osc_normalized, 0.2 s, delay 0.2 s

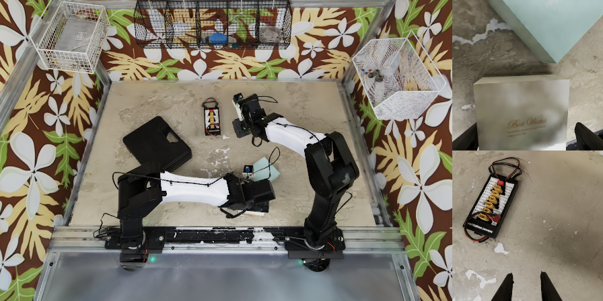R 410 -63 110, 58 26 -77, 42 -91 1, 30. L 121 -96 49, 26 -27 -93, -14 -96 24, 94. Camera -170 -22 928, 49 2 -87, 1 -100 -2

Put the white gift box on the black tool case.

[0.000, 0.000, 0.000, 0.000, 0.000, 0.000, 0.34, -0.001, -0.006, -0.027, 0.073, -0.007, -0.009, -1.00]
